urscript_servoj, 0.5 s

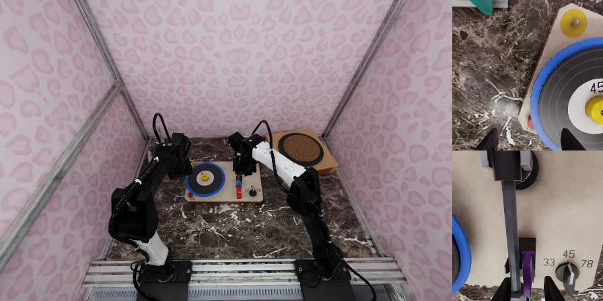R joints 38 132 128 -77 0 40, 382 -10 125, 11 9 -99, -3 -100 -9, 29. L joints -9 98 83 -62 -7 -27, 364 268 154, 24 7 -97, 33 -94 1, 56. Camera -115 61 888, 65 0 -76, -1 -100 -1
servoj([0.6564, 2.3099, 2.2281, -1.3515, 0.0087, 0.6896]) # right
rq_move(175) # right
servoj([-0.1493, 1.7027, 1.4471, -1.0776, -0.1180, -0.4722]) # left
rq_move(104) # left

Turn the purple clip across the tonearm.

servoj([0.6556, 2.2703, 2.1483, -1.2778, 0.0137, 0.6790]) # right
rq_move(177) # right
rq_move(102) # left
